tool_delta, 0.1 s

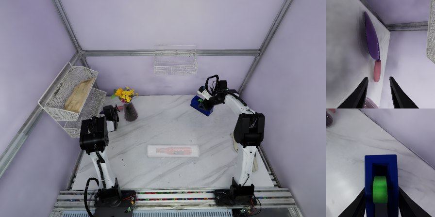R 266 751 667, -48 78 41, 67 2 75, 59. L -360 824 664, -25 47 85, -13 -88 45, 46. Camera 882, 0 77 64, 100 0 0

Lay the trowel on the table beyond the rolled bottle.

R498501504501499501459 L498498514500500500501
